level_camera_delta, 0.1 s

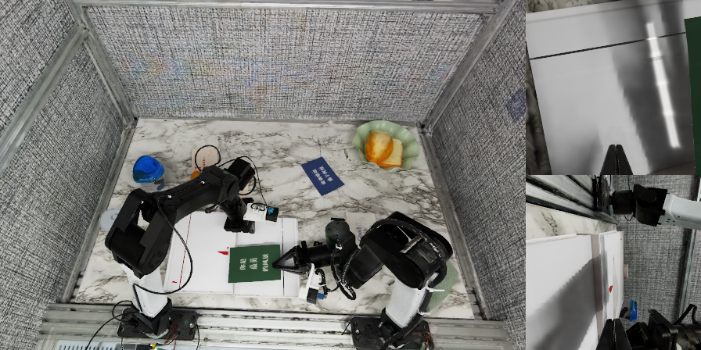R 39 850 279, -97 18 -15, -18 -98 3, 1. L -35 868 390, 38 91 -16, -20 -9 -97, 0. Camera 933, 0 83 56, 100 0 0

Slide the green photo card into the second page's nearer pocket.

R498502499501500501499 L508490511507499492500
